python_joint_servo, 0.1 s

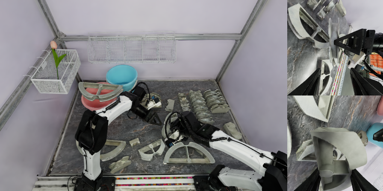R joints 38 69 42 -26 6 -100, 258 -122 112, 54 30 -79, 52 62 59, 59. L joints -32 110 86 -53 54 7, 271 -18 152, -31 -77 -56, -55 -33 76, 66. Camera -122 62 864, 64 -1 -77, -1 -100 0
right.servo_j([0.671, 1.198, 0.733, -0.450, 0.098, -1.743])
right.gripper.move(0.059)
left.servo_j([-0.555, 1.912, 1.503, -0.922, 0.944, 0.120])
left.gripper.move(0.066)

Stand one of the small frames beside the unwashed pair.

right.servo_j([0.669, 1.192, 0.737, -0.445, 0.096, -1.740])
right.gripper.move(0.018)
left.servo_j([-0.555, 1.934, 1.507, -0.926, 0.957, 0.130])
